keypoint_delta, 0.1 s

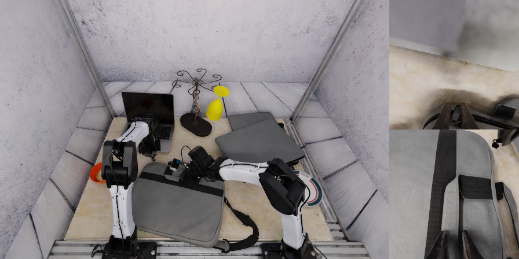R -52 809 416, -66 74 13, 20 0 98, 19. L -212 828 554, 0 100 3, 99 0 17, 10. Camera 876, 1 75 66, 100 -1 0

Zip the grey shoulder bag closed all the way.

R499502499502500506499500493 L516507498489500483507500496
